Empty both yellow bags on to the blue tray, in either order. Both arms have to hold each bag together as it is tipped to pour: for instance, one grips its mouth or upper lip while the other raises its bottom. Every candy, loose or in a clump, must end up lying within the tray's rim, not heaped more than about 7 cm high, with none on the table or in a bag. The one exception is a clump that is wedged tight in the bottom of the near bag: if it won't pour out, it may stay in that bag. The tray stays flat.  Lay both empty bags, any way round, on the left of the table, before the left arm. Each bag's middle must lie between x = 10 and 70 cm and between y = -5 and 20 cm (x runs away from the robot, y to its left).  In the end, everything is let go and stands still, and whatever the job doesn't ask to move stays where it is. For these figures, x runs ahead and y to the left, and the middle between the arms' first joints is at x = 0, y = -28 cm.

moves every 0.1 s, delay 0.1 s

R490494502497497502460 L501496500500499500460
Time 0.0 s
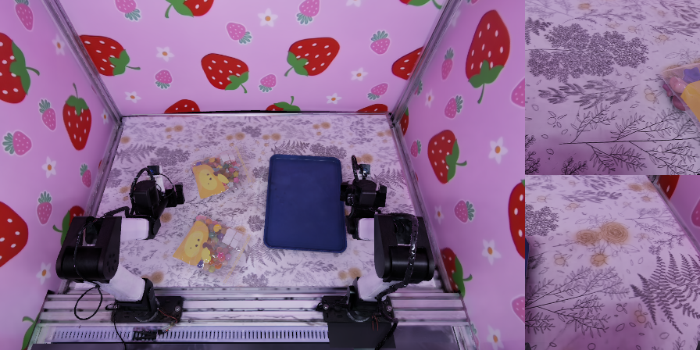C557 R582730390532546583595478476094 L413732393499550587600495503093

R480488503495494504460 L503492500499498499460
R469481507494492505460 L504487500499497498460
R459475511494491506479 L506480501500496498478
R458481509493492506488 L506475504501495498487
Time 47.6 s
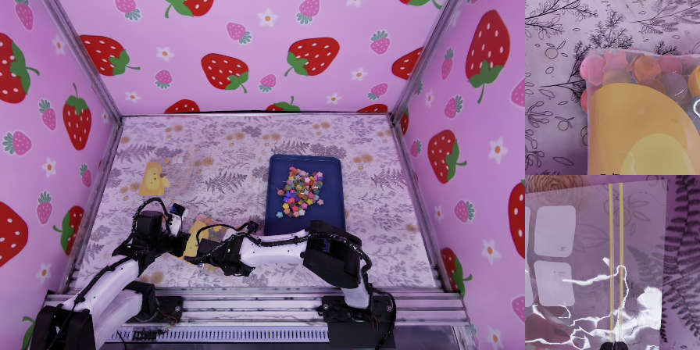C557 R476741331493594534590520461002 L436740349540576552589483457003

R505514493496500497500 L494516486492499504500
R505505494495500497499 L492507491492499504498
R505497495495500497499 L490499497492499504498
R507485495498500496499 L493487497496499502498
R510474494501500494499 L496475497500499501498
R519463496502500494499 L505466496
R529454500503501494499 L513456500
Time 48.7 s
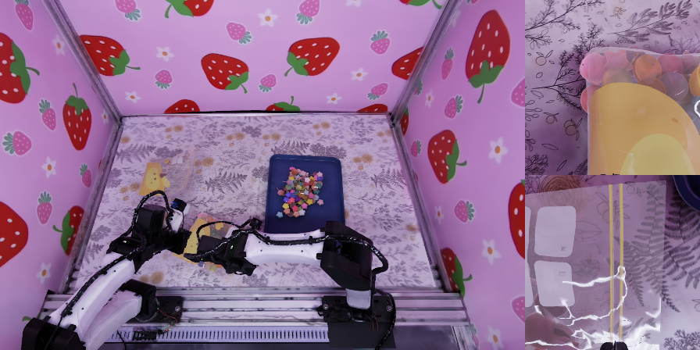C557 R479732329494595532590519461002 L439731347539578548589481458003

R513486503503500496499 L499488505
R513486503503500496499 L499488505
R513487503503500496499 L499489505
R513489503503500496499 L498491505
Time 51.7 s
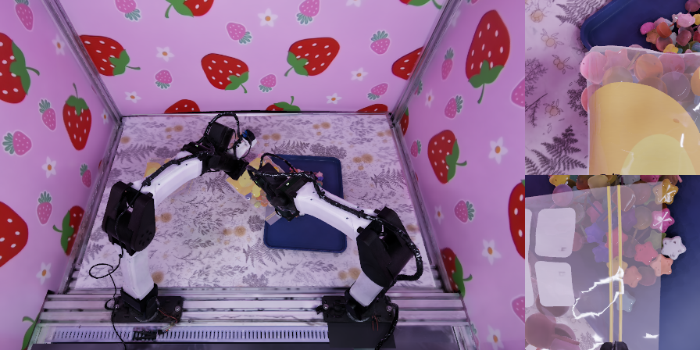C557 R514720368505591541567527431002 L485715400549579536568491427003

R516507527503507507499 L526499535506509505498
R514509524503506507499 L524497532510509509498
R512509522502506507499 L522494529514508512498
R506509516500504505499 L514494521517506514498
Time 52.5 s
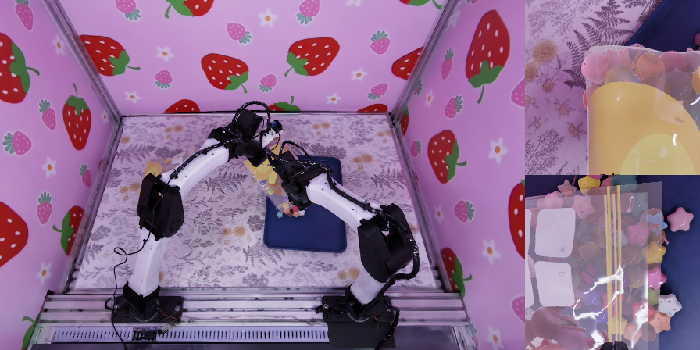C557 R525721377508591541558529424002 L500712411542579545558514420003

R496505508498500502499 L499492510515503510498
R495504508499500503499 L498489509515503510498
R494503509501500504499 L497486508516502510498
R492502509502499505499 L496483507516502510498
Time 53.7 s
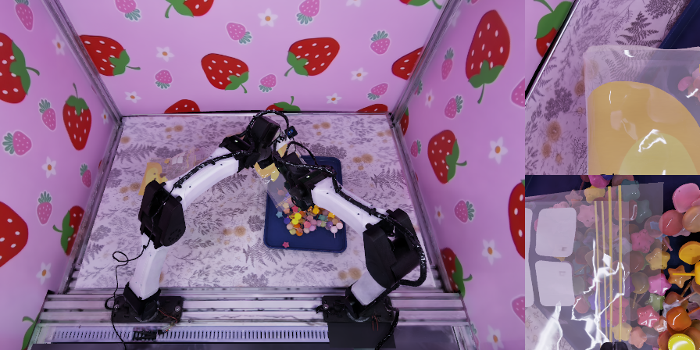C557 R526720377505588546555536425002 L503703410527571566549549428003

R489499510507498509499 L494478504511501506498
R488499510506498509499 L493478505511501506498
R488499510506498509499 L494477505510501505498
R488499510506498509499 L494477504510501506498
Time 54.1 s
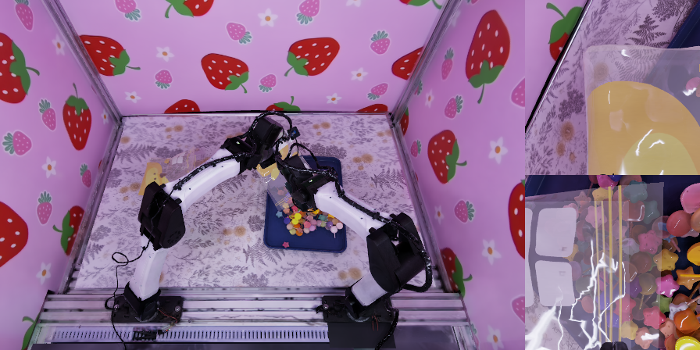C557 R526720378503586550554541427002 L504701410525568569547554430003

R489498509506498509499 L494477504510501505498
R489498509505498508499 L494479504509501504498
R489498508505498507499 L494480505508501503498
R490499508504498507499 L494483505507501503498
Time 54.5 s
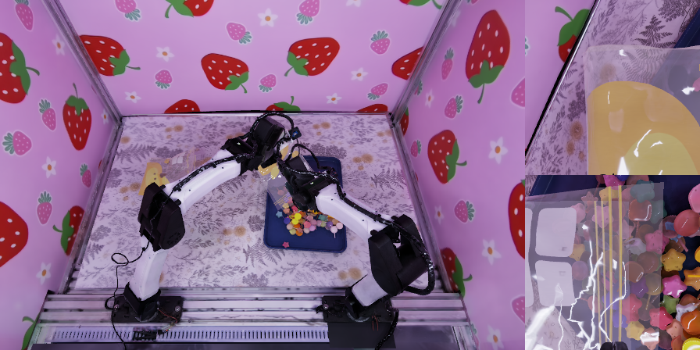C557 R526720378501585553553544428002 L504699410523566572545558432003

R490500507503498506499 L494484504506501502498
R490500507503498506499 L494484504506501502498
R491499507503498506499 L495484504506501502498
R492499505502498505499 L496486503505501501498
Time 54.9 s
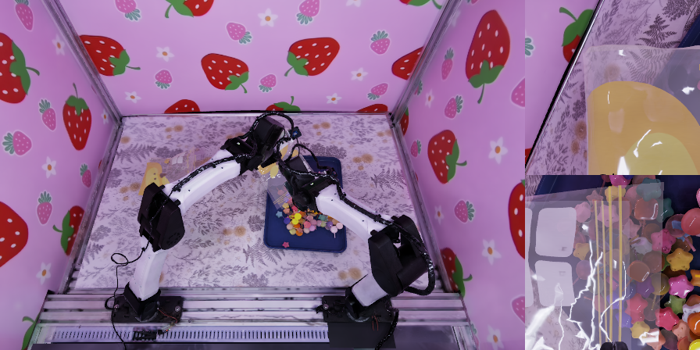C557 R525719379499584555553547429002 L503697410521565573544560434003

R495500503501499503499 L498490502503501500498
R498501501 L499494502
R499502499 L500497501
R500503498
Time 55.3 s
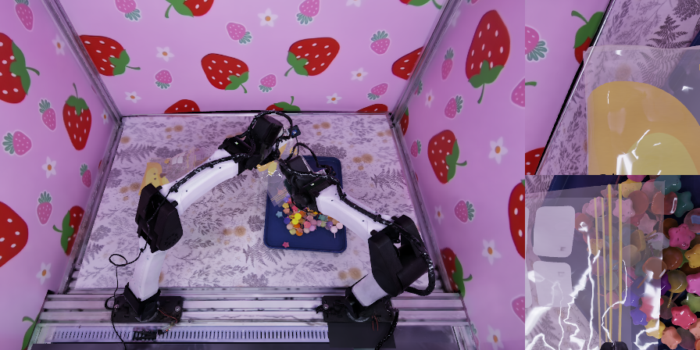C557 R523719381495582557551551431002 L502694411521562575542564436003

R501503498
R501503498
R501503498
R501503498
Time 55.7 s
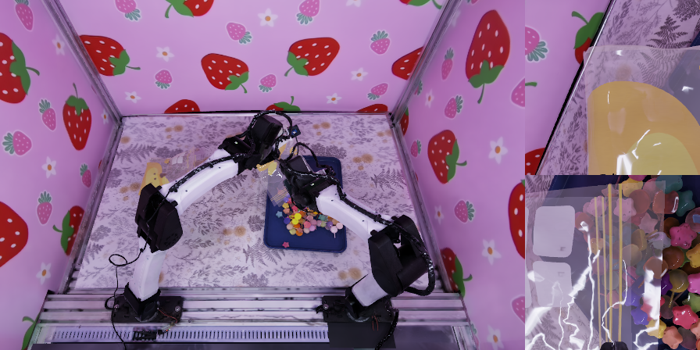C557 R523719381495582557551551431002 L502694411521562575542563435003

R501503498
R501503498
R501503498
R501503498
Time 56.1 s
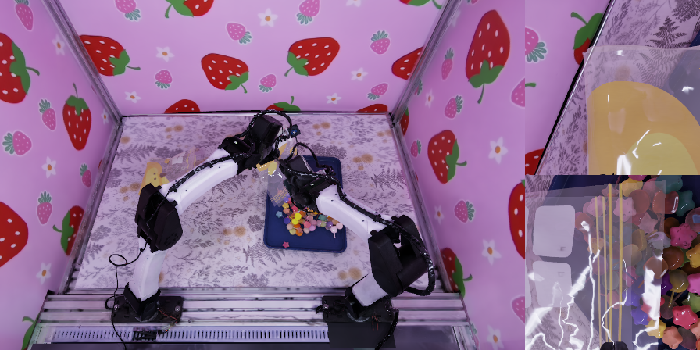C557 R523719381495582557551551431002 L502694411522563575542563435003

R501502499
R501502499
hold
R500493501495499497499 L497499504496499497498
R499485502490499494499 L494499508492499493498
R496481504485497490499 L487505511486497489498
R495484504483496487499 L483514513482496487498
R491494497482494486499 L479530505479495486498
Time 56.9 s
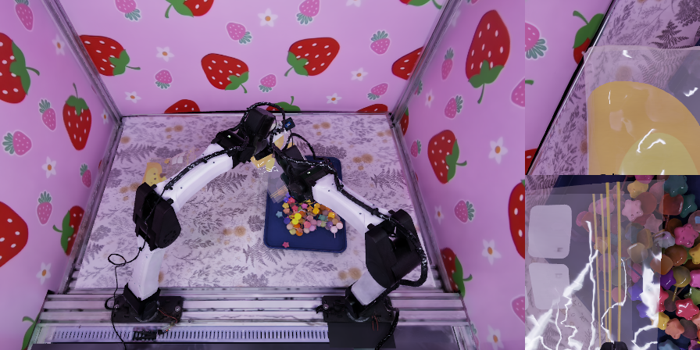C557 R521713383498586551555543429002 L498691413525565572548556433003

R487502490482493487499 L476543497477494486498
R491506487486495490500 L484542493480496490498
R487503488490495492500 L479535489483494491498
R483497492494493493500 L473527487486493490498
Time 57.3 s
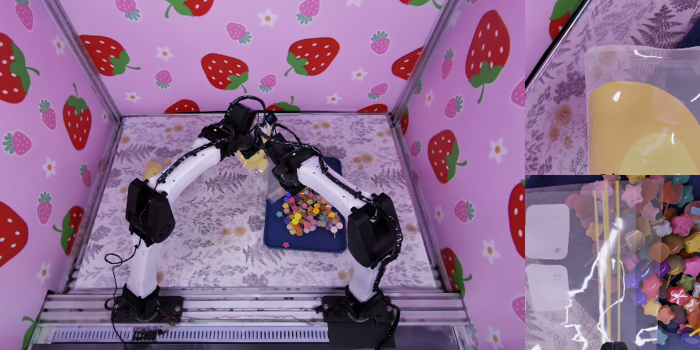C557 R517714383504593537562527427001 L491699415530573562558538428003

R479495495495493493500 L469524487487492491498
R475496497497492494540 L467523487488491490498
R475496497498491495540 L469524486489491490498
R474498496498491495525 L470526482489490490498
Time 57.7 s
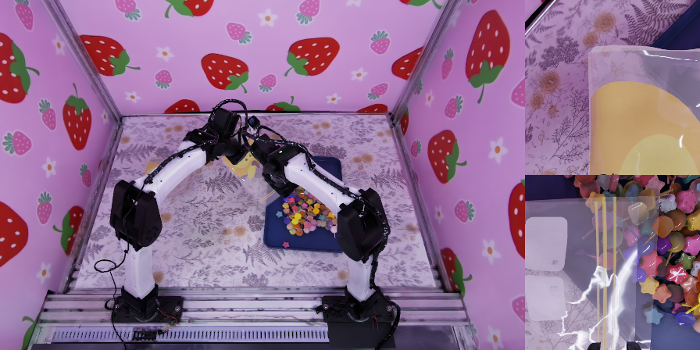C557 R511715380508595530570516431027 L478706411531578555567523429003

R465496497501489498500 L476521480490490488499
R461495498503489501500 L480515480493489487499
R460495498504489502500 L480513479494489486499
R469494502505492503500 L490509487496491489499
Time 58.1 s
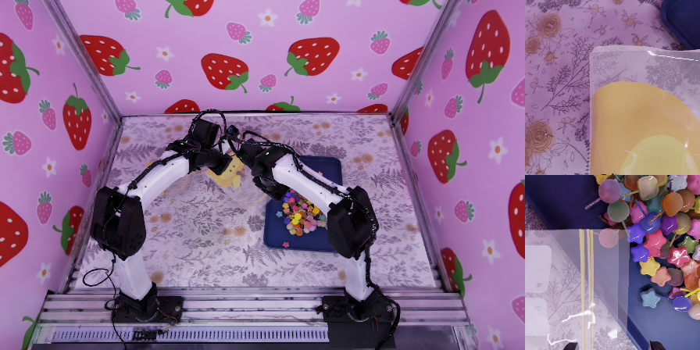C557 R504716376510596527578509438040 L464712404530581551575513436002

R467494502506492505500 L489508487497491490499
R465493500507491508500 L486509485497490491499
R459492498508489510500 L478513477496488492499
R464493500507491509500 L484509485497490493499
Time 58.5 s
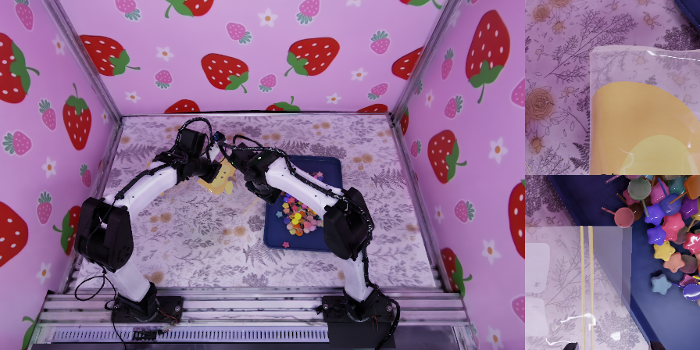C557 R499716374507596528584509446040 L456714398529580552582507443002

R463488499508491512500 L485508485498490493499
R461484498508490514500 L484510484498489494499
R456481494509488516500 L476515477497487494499
R460478496508490516500 L484511484497490495499
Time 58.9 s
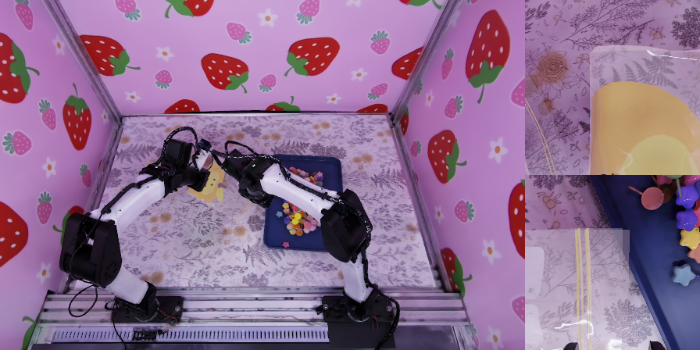C557 R494718372503595530587512453040 L449715392527579555586505450002

R458476497508490516500 L483511485498490496499
R456476497507490516500 L480512484498489496499
R452477493507489516500 L473517477497487497499
R458478494506491515500 L480514483497489497499
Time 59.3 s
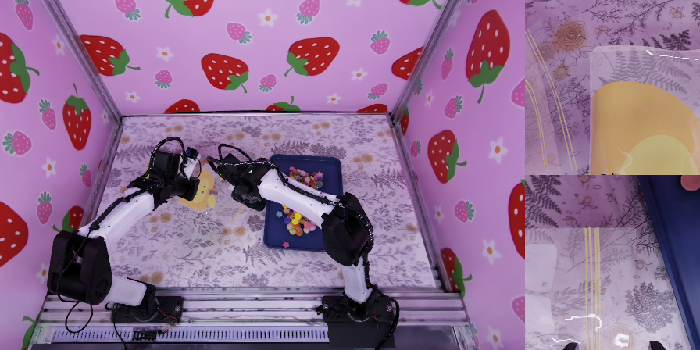C557 R487717370494594533591519462040 L441717385524578557591502458002

R471477498508492511520 L481512485498490497499
R485477503510494507520 L479513484498490497499
R493476504512494504511 L471516477497489497499
R492475504511496504500 L480513484497492498499
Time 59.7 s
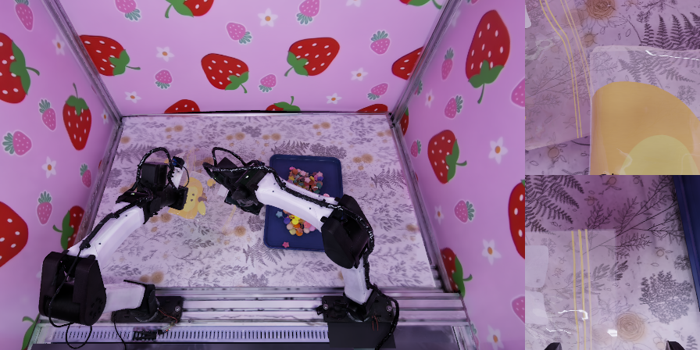C557 R482716367489594534593521471059 L430720378518578560595502469002

R502475507512496504500 L481513483497493497499
R513476508513496503500 L480516480496493497499
R525477509514495502500 L473520473496492497499
R514475511513496504500 L483516481496495498499
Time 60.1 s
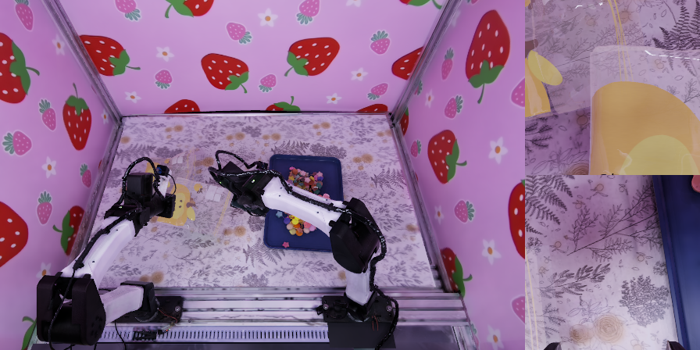C557 R488716365492592537596517477060 L420721372512577563598502479002

R515475516513497505500 L485516481496496497499
R516478517513497504500 L483518479495496497499
R524482515512497503500 L475522472494494496499
R515480515512498504500 L484518479495497496499
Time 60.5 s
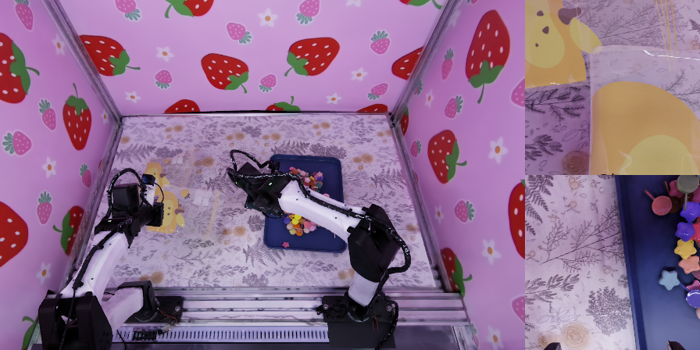C557 R499714366494591541597515482060 L410723366506576564599503488002

R515478516512498505500 L488518480495499496499
R518479517513497505500 L488520480495500496499
R525481516512497504500 L484522477494498495499
R529480517513497504500 L484525479495499495499
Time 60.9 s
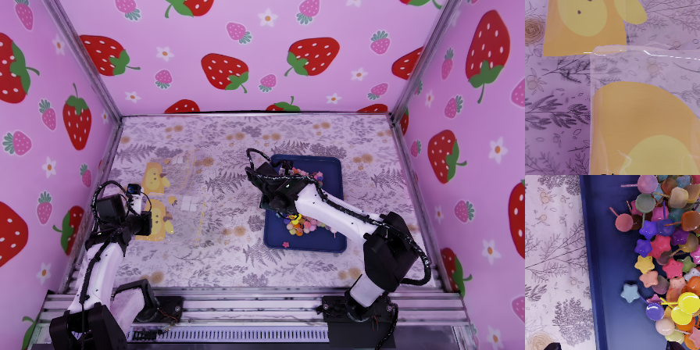C557 R510714366497589545598512484060 L401726360500576565600504496002

R527479518513496504500 L489526483495502494499
R526481518513495504500 L493526487496504494499
R526482518513495504500 L496524493497505495499
R525483518513494504500 L499523497499506495499
